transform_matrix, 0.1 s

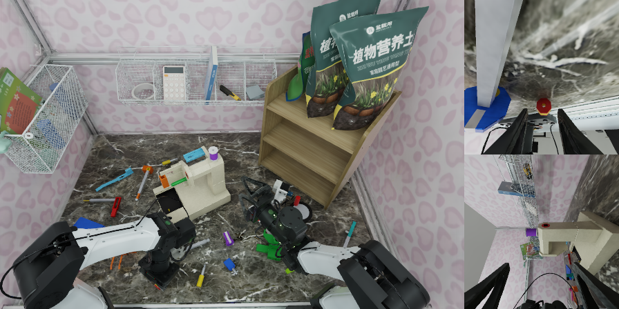R 310 -88 202, 79 60 6, 1 7 -100, 94. L 95 171 30, -28 19 -94, -55 -84 -1, 42. Camera -122 -55 879, 64 0 -77, -1 -100 -1
right matrix: 0.606 0.015 0.795 0.310 -0.794 0.073 0.604 -0.088 -0.049 -0.997 0.056 0.202; gripper: 0.094
left matrix: 0.788 -0.548 -0.281 0.095 -0.512 -0.837 0.194 0.171 -0.341 -0.009 -0.940 0.030; gripper: 0.042

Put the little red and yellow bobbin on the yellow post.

right matrix: 0.608 0.015 0.794 0.310 -0.793 0.074 0.605 -0.088 -0.049 -0.997 0.057 0.202
left matrix: 0.796 -0.542 -0.269 0.096 -0.513 -0.841 0.172 0.167 -0.319 0.001 -0.948 0.019
